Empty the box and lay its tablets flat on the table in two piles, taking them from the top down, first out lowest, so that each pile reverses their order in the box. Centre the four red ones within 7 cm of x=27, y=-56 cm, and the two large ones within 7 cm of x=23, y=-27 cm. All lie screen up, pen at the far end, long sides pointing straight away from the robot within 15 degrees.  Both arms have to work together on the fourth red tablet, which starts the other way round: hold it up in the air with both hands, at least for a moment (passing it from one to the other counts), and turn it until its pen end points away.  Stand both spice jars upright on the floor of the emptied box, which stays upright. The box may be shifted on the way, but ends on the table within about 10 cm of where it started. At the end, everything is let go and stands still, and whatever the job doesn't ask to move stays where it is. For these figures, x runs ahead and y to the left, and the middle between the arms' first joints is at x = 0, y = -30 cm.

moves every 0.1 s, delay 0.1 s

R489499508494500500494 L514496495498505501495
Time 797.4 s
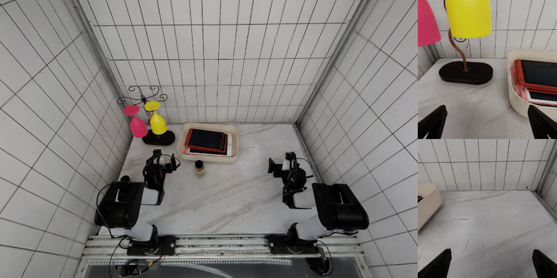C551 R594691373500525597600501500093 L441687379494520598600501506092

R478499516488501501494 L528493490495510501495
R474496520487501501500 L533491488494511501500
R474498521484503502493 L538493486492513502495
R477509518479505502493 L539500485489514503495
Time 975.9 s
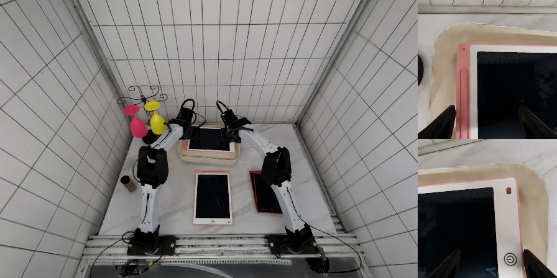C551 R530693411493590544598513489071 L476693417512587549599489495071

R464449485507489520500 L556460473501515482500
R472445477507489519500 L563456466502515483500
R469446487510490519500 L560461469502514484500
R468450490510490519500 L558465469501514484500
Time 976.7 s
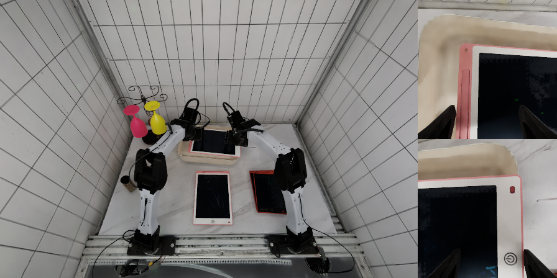C551 R538689398493592539598513487071 L484687407516587547599486494071

R473459492515489520500 L559473470506511485500
R479465481514489520500 L563476463505511485500
R476464486513489519500 L561474468505511485500
R474461493513489519500 L558473473506511485500
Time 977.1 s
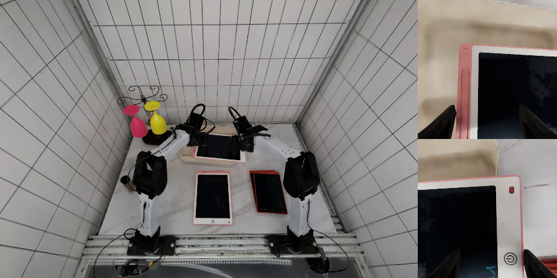C551 R544689390494592539598513486071 L491689399516587546599486493071

R465472503514488520500 L549483482506510485500
R462485502513487519500 L547493483505510485500
R462491503512488519500 L546499485505511485500
R460483507512488519500 L545491488506511485500
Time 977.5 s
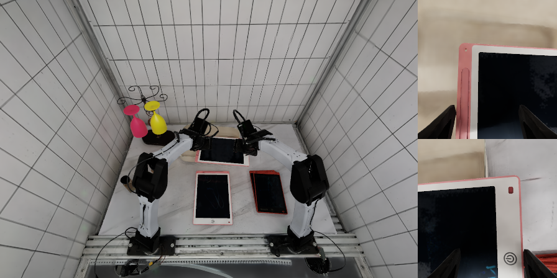C551 R547692387493591541598514486071 L494692396515587546599486493071

R460478509513488519500 L544486491506511484500
R460475510513488519500 L544484493507511484500
R461477509513488519500 L545485492506511484500
R461476508512488518500 L545486490505512485500
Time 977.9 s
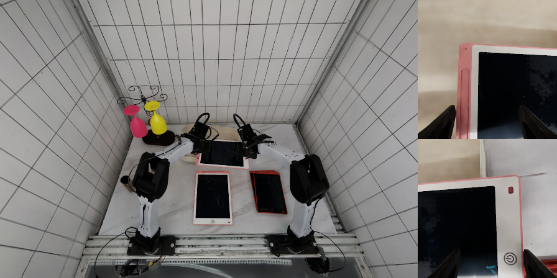C551 R547696386492591541598514487071 L494697395515587547599486494071

R461476507511488518500 L545485490505512485500
R461479506510488517500 L545488488504512485500
R461482504510488517500 L545491486503513485500
R461484503509488517500 L545494485502513486500
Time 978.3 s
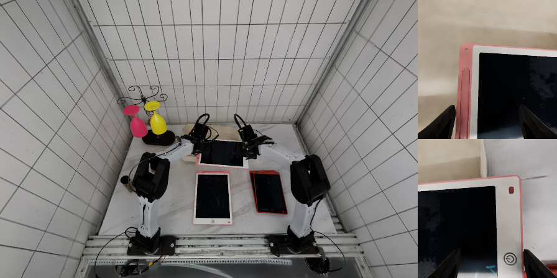C551 R547697387491589544598516487071 L494697396515585550599485494071

R462484503508489517500 L545493484501513486500
R462484503507489516500 L545493483500514486500
R462483502507489516500 L545492482500514486500
R462483502507489516500 L545492482499514486500
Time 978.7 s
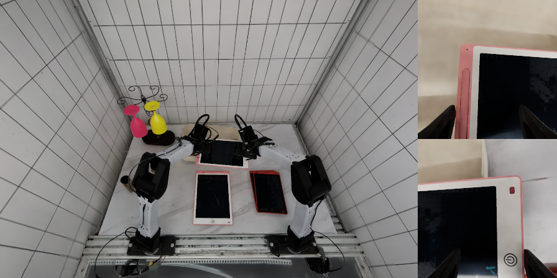C551 R547697388490588546598517488071 L494698397515584552599485495071

R462484502506489516500 L545492482499514486500
R462483502506489515500 L545492481499514486500
R462483501506489515500 L545492481499514486500
R462483502506489515500 L545492481499514486500
R462483502506489515500 L545492481499514486500
R475486500505491512500 L531494483498511489500
R489489498503493509500 L517495484498508493500
R502492496502496505500 L504497485497505496500
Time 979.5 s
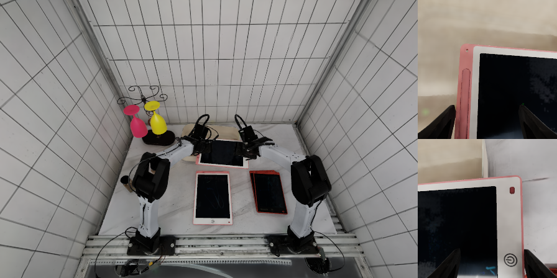C551 R547697388490588546598517488071 L494698397515584552599485495071

R514495494500498502500 L491498486496502499500
R514474494 L490478487496502499500
R512452495 L490456489497502499500
R514445502503498499500 L496452484501498492500
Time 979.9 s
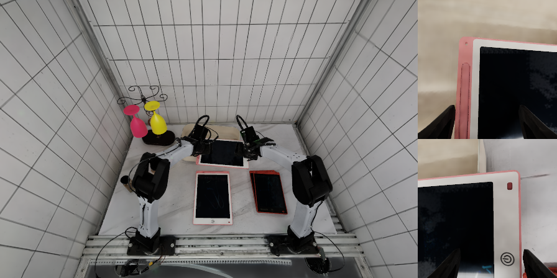C551 R549697386489589544598518488071 L494698395516586549599485494071

R514444510505498498500 L501454479506493485500
R519456513504498495500 L506469471507489480495
R524467514502498493500 L511482470507486478495
R526474516501498491500 L519487475508485476495
